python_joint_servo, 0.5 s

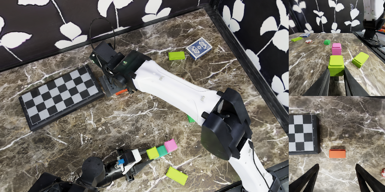R joints 33 133 120 -54 10 23, 482 -45 95, 41 4 -91, 10 -99 0, 84. L joints -40 127 30 83 47 10, 220 -43 43, 4 -99 -16, -100 -4 2, 30. Camera 137 -8 759, 37 -13 -92, -36 -93 -1
right.servo_j([0.572, 2.329, 2.102, -0.949, 0.180, 0.401])
right.gripper.move(0.084)
left.servo_j([-0.705, 2.209, 0.520, 1.442, 0.816, 0.176])
left.gripper.move(0.030)

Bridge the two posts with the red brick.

right.servo_j([0.565, 2.355, 2.054, -0.883, 0.174, 0.396])
right.gripper.move(0.085)
left.gripper.move(0.022)
